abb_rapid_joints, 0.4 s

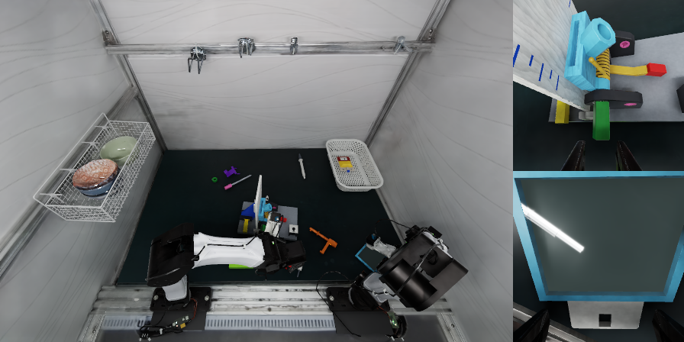R joints -55 76 34 -49 1 -94, 99 -450 17, -1 1 -100, 62 -78 -1, 86. L joints -79 99 65 -49 -48 -60, 189 13 112, 75 7 -66, -13 -96 -25, 28. Camera -134 37 862, 65 1 -76, 0 -100 -1
T_ROB_R: MoveAbsJ [-54.9,76.3,33.5,-48.6,1.0,-93.8], vmax, fine, tool0;
T_ROB_R: g_MoveTo 86.2;
T_ROB_L: MoveAbsJ [-78.6,98.7,65.5,-49.2,-47.8,-60.5], vmax, fine, tool0;
T_ROB_L: g_MoveTo 28.2;

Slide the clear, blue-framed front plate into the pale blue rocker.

T_ROB_R: MoveAbsJ [-54.8,76.4,33.6,-48.0,0.1,-93.7], vmax, fine, tool0;
T_ROB_L: g_MoveTo 28.4;
